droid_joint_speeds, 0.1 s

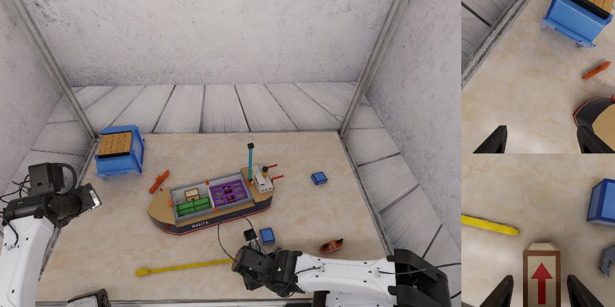R joints 70 64 29 -36 19 46, 127 -125 41, 41 16 -90, 34 -94 -1, 58. L joints 14 61 60 -56 1 -19, 262 372 201, 54 13 -83, 50 -85 19, 69. Camera -136 -49 865, 66 -1 -75, -2 -100 -1

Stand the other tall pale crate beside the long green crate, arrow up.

[-0.01, 0.01, 0.00, 0.00, -0.01, -0.01, 0.36, 0.00, 0.00, 0.00, 0.00, 0.00, 0.00, 0.25]
